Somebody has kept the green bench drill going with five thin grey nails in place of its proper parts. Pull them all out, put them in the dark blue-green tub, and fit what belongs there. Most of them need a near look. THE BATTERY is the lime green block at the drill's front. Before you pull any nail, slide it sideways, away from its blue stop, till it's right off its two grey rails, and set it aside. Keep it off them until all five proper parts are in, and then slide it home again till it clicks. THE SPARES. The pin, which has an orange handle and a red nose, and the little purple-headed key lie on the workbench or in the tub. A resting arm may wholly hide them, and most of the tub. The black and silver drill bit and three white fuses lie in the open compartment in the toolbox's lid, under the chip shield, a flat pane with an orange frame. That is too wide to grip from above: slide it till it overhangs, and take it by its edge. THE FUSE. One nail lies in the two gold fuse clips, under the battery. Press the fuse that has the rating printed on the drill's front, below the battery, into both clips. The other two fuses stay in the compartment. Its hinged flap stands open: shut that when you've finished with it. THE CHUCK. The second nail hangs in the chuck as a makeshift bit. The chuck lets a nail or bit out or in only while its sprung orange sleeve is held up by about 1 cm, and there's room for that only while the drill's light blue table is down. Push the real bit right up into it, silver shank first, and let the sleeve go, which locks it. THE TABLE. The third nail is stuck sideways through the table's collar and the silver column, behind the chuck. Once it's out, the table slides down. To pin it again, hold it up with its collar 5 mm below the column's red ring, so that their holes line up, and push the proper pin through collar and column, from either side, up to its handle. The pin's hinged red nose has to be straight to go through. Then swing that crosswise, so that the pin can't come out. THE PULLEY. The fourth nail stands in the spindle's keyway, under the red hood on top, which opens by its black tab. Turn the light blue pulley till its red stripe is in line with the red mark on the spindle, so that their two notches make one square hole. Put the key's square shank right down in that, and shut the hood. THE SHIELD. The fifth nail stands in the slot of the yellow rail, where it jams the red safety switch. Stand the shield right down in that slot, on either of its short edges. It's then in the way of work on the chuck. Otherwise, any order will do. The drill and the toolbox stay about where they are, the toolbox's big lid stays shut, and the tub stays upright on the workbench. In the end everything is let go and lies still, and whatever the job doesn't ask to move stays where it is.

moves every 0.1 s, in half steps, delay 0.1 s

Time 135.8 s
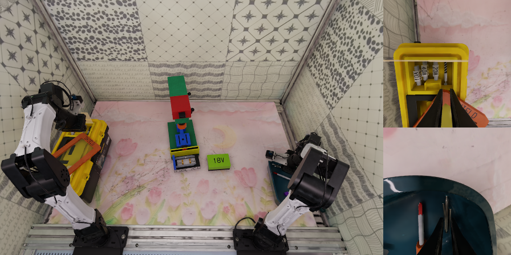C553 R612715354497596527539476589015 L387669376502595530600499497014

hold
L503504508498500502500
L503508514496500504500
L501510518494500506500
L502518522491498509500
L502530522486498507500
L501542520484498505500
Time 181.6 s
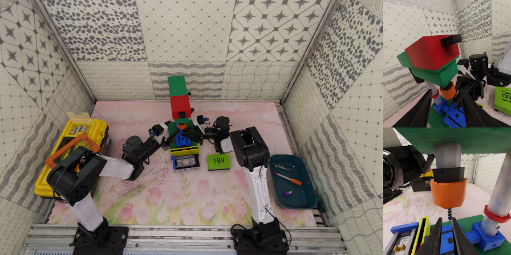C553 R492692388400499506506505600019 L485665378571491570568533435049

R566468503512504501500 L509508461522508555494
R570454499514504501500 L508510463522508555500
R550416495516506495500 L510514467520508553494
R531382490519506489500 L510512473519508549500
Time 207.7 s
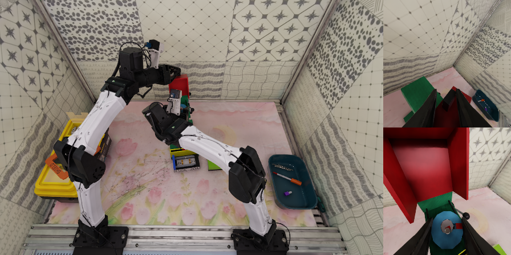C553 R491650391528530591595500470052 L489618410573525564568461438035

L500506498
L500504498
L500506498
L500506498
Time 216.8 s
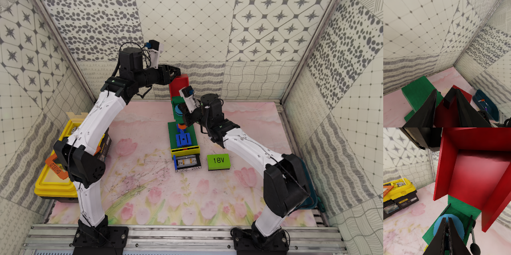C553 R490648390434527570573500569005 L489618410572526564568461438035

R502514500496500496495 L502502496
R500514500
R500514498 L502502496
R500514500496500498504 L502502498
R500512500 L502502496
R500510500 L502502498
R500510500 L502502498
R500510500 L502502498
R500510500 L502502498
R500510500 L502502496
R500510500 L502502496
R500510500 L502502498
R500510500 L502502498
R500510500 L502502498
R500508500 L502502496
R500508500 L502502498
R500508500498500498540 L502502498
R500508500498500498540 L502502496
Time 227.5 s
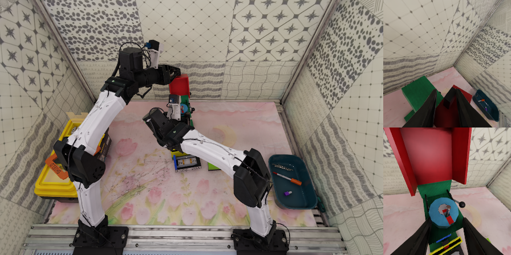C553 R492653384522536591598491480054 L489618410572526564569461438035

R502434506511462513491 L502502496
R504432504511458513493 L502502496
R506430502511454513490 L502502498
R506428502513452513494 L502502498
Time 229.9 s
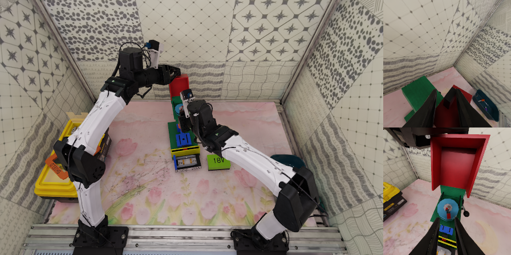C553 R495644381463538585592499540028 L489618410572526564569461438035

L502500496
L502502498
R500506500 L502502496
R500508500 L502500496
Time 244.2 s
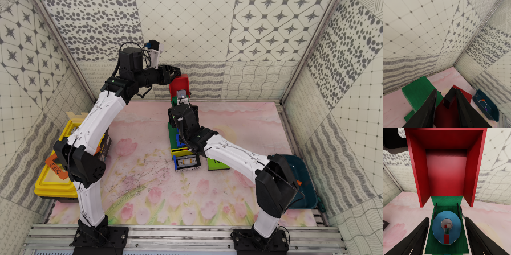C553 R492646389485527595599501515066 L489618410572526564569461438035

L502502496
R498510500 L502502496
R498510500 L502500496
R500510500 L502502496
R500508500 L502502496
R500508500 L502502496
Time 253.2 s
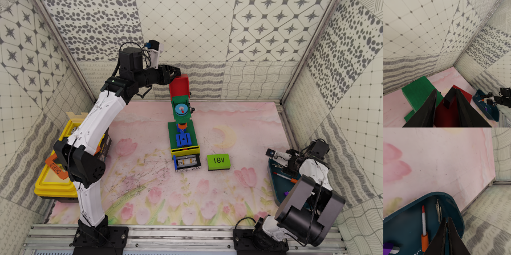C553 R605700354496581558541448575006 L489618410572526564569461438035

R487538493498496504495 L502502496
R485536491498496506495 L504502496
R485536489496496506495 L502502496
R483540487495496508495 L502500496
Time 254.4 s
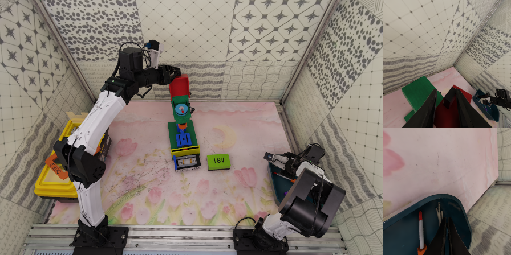C553 R606706355497580560540446574006 L489618410572526564569461438035

R479522483493496511511 L502502496
R481520483495498508508 L502500496
R483516485495498508500 L502502496
R489508491496498504500 L502502496
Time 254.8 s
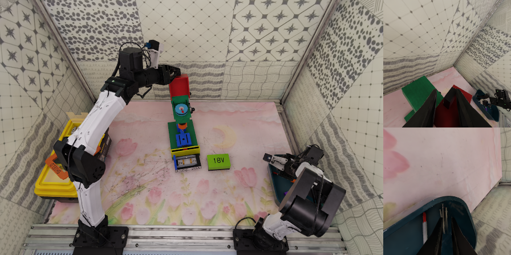C553 R603709354494581558541449575016 L489618410572526564569461438035

R496502498 L502502496
L502500496
L502502496
L502500496
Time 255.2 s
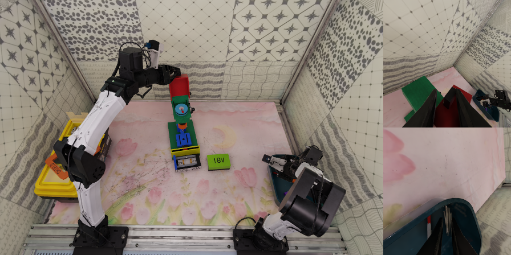C553 R603709353493581558541450576016 L489618410572526564569461438035

L502502496
L502502496
L502500496
L502502496
L502502496
L502502496
L502502496
L502500496
L502502496
L502500496
R505472490 L502502496
R510446477 L502502496
R514440469498510502500 L502502496
R512444469496520504500 L502502496
R504476466489530511500 L502502496
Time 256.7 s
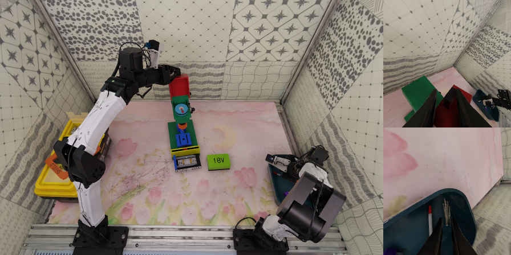C553 R605702350495582558543450575016 L489618410572526564569461438035

R503500462481540517500 L502502496
R511508459477548518495 L502502496
R517508461477552516495 L502502496
R519506461479554513500 L502502496
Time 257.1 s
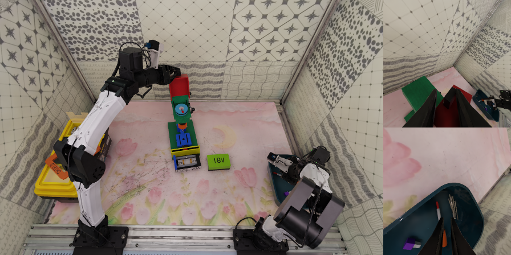C553 R604704345496587550560462570012 L489618410572526564569461438035

R521504462479554511500 L502500496
R521504462479554511500 L502502496
R521504462479554511500 L502502496
R521506462479554511500 L504502496
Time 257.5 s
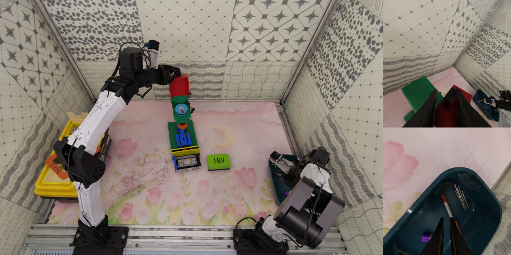C553 R605706340500591541578474557012 L489618410572526564569461438035

R521508462477556514500 L502500496
R519512461477556514495 L502502496
R519514461477554514495 L502500496
R515512461477552512500 L504502496
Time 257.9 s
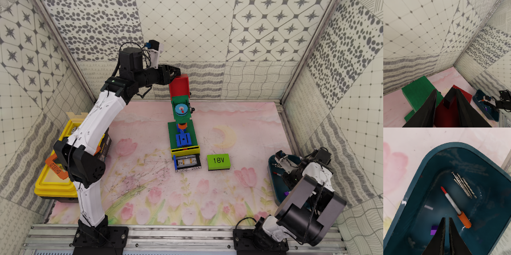C553 R607708335502595531591486539004 L489618410572526564569461438035

R516510465479546511500 L502502496
R514506469483540509500 L502502496
R512502477486528505500 L502502496
R511502479488526503500 L502502496
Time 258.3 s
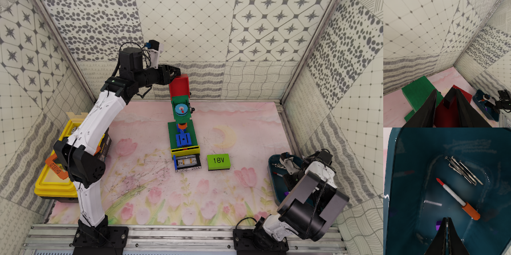C553 R608709332501597523597494522004 L489618410572526564569461438035

R511502479488526503500 L504502496
R510504477486528505500 L502502496
R512504477486528505500 L502500496
R511500483490520503500 L502502496
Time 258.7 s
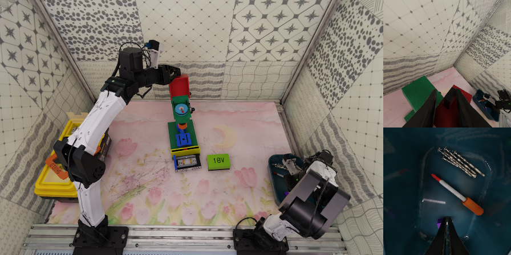C553 R609710330500598518599498512004 L489618410572526564569461438035

R509498487492514501500 L502502496
R507496491494508498500 L502502496
R508496493496506498500 L502502496
R508498493496506498500 L502502496
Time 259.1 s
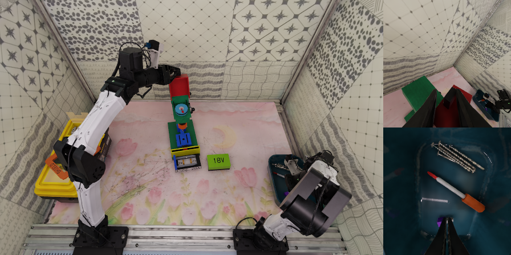C553 R609710329500599517600499508004 L489618410572526564569461438035

R508496493496504498500 L502502496
R506498496 L502500496
R504498496 L502500496
L502502496
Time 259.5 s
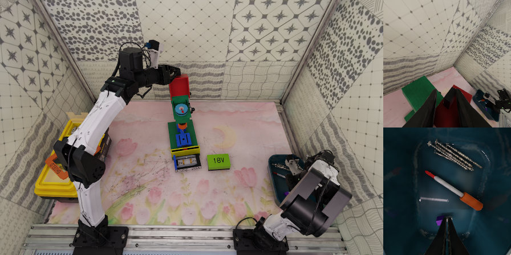C553 R610710328501599515600498506004 L489618410572526564569461438035

L502502496
L502502496
L502502496
L502502496
R500512500 L502502496
R500526500 L502500496
R498538498 L504502496
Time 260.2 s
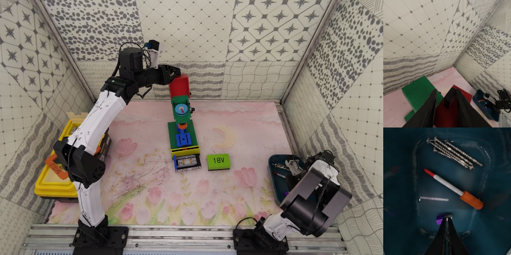C553 R610711328500599514600499506004 L489618410572526564569461438035

R496546496 L502502496
R494536496 L502502496
R498522498 L502500496
R504512494 L502502496
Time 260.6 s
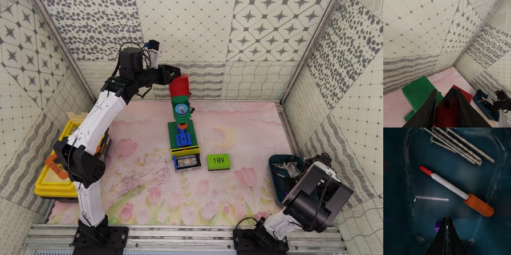C553 R610715328500599514600499506004 L489618410572526564569461438035

R505510486 L502502496
R505510480 L502502496
R500510478 L502502496
R498510476 L502502496
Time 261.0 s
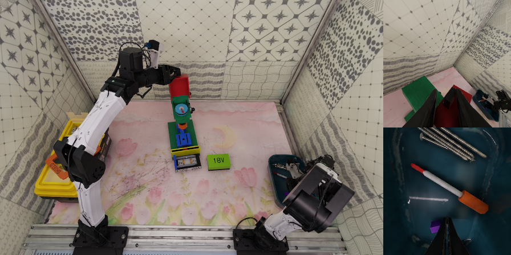C553 R612715326501599514600499504004 L489618410572526564569461438035

R494508474 L502502496
R492508470 L502502496
R488508467 L502502496
R484508469 L502502496
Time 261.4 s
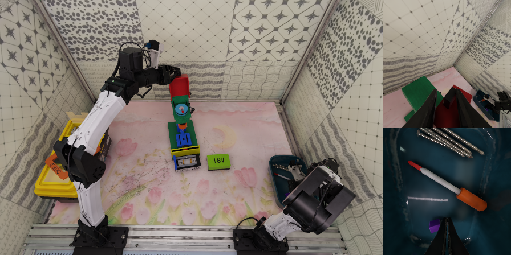C553 R613715324501599516600498504004 L489618410572526564569461438035

R480508469 L502502496
R474508470 L502500496
R470510470 L502502496
R472510474 L502500496
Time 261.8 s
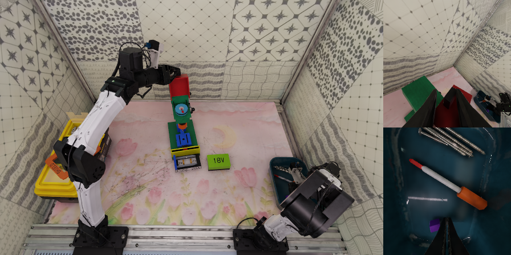C553 R612715321502599517600497504004 L489618410572526564569461438035

R477510480 L502502496
R485494485 L502502496
R489478487 L502500496
R486472495488496501505 L502502496
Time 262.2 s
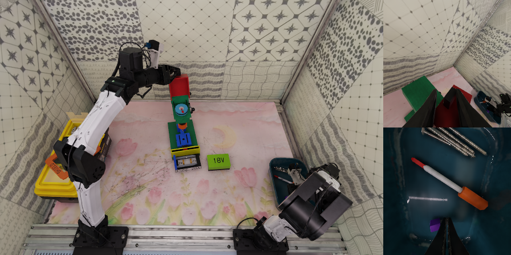C553 R611715320501599515600498504004 L489618410572526564569461438035

R487466509480494499505 L502500496
R483474519474496496515 L502502496
R479486517470498498513 L502502496
R476500504468502500507 L504502496
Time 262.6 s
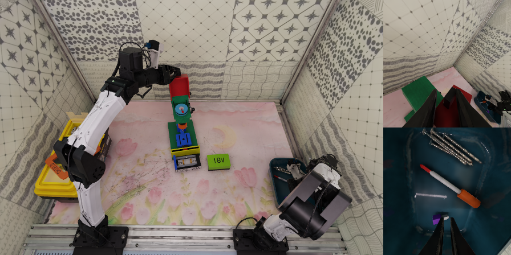C553 R610710324503600507600496509020 L489618410572526564569461438035

R483502491474504502500 L504502496
R487498493478504500512 L502502496
R488496497478502498512 L502502496
R484498505476500498506 L502502496
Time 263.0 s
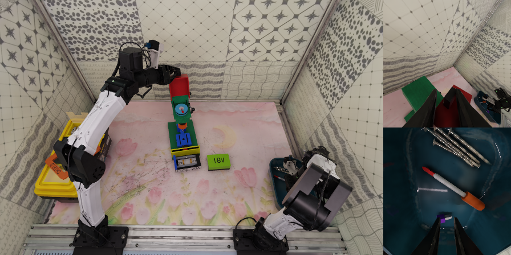C553 R609710325503600495600497507031 L489618410572526564569461438035

R482498505474500500500 L502502496
R486498499480500499500 L502502496
R489498493486502501500 L502502496
R491500487492500501500 L502502496
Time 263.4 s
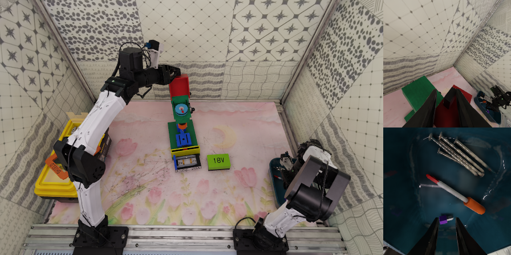C553 R607709327503599487600498508031 L489618410572526564569461438035

R493500488494500500500 L502500496
R493500492 L502500496
R493502492 L502500496
R494502494 L502502496
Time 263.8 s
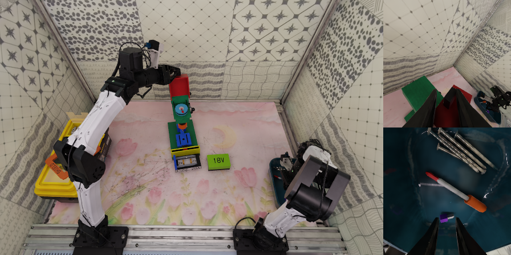C553 R607709326504599485600498507031 L489618410572526564569461438035

R494502496 L502502496
R496502496 L502502496
R496502496 L502502496
R498502496 L502502496
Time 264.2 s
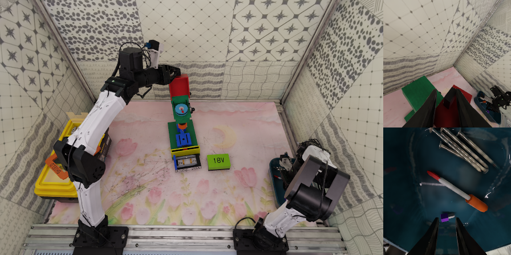C553 R607709326503599485600498508031 L489618410572526564569461438035

R498502496 L502502496
R498502498 L502502496
R498502498 L502500496
L502502496
R505508488512502503478 L502502496
R513516479526504504478 L502502496
R517518483530502502485 L502502496
R522512502534500498500 L502502496
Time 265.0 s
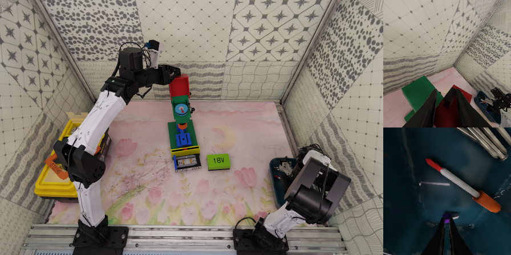C553 R606713319500599487600501504006 L489618410572526564569461438035

R520512525528494494500 L502502496
R516516527522494496500 L502502496
R516510525516496495500 L502502496
R516508523514498497500 L502502496
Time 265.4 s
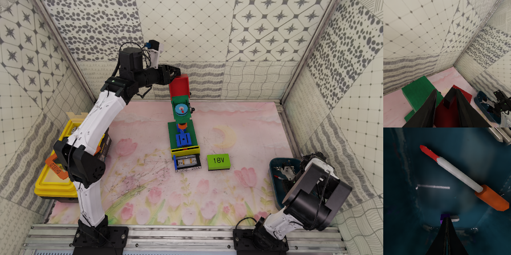C553 R607714319500600492600501506003 L489618410572526564569461438035

R519508517514498495500 L502502496
R523508510514498495500 L502502496
R526508504514498495500 L502502496
R530508500512498495500 L504502496
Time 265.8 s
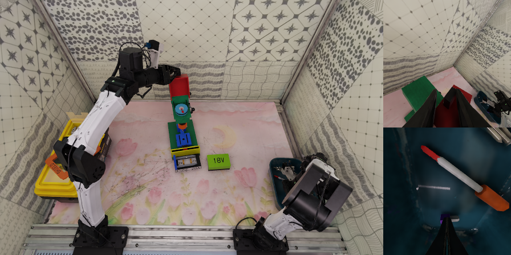C553 R607714319498600495600502506003 L489618410572526564569461438035

R530508494510498493500 L502502496
R529508488505498492500 L502500496
R525510482503500490500 L502502496
R521510479501500492500 L502502496
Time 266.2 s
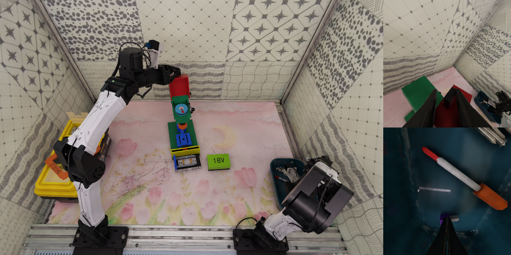C553 R608714318497600499600503506003 L489618410572526564569461438035

R514508475499500492500 L502502496
R510510471497500492500 L502502496
R504510472498498494500 L502500496
R498508470496500496500 L502502496
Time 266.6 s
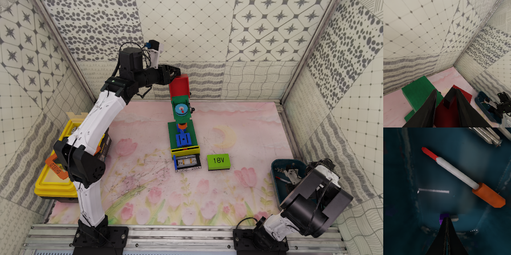C553 R609714317501600502600499506003 L489618410572526564569461438035

R496510472494500498500 L504502496
R496510476494500498500 L502502496
R501492480492500501500 L502500496
R507474481492500501500 L502502496
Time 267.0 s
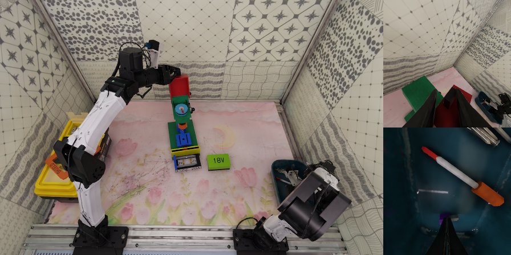C553 R609714316502600503600498506003 L489618410572526564569461438035

R500468494486498501512 L502502496
R499466512484498499512 L502502496
R500472526488498495507 L502502496
R496482524486500497518 L504502496
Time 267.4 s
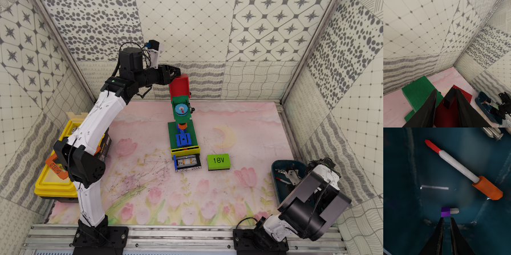C553 R608710316502600495600498509014 L489618410572526564569461438035

R495488516488504497518 L502502496
R499488516488504497509 L502502496
R501488518490504497500 L502500496
R501488520492504497500 L502500496
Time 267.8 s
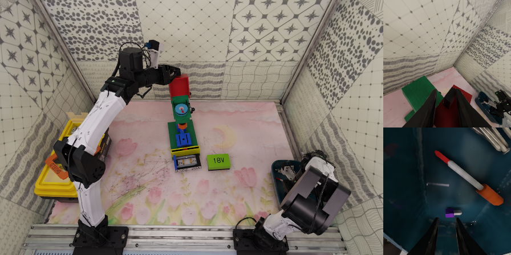C553 R606710318502599487600499510031 L489618410572526564569461438035

R501488520492504497500 L502502496
R503490516496502496500 L502502496
R507492512 L502502496
R509492507 L502502496
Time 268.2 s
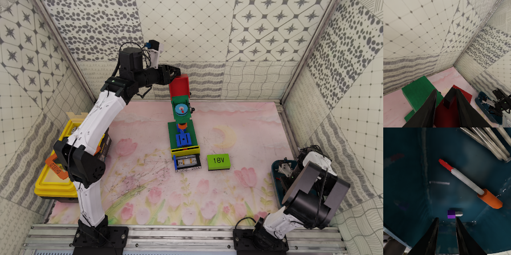C553 R605709320502599483600499509031 L489618410572526564569461438035

R509492507 L502502496
R509492509 L502502496
R509492509 L502500496
R509494509 L502502496
